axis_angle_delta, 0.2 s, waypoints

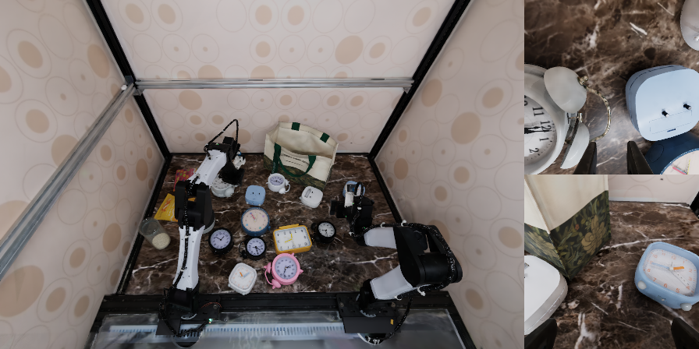R 388 -301 81, 88 -4 -47, -2 -100 5, 94. L 478 165 89, 11 -23 -97, -38 -91 17, 24. Camera -123 68 882, 64 -2 -77, -1 -100 1

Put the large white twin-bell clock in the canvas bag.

left position: 0.0 -0.4 -3.2; rotation: -0.03 -0.60 -0.80 1.3; gripper: 2.4
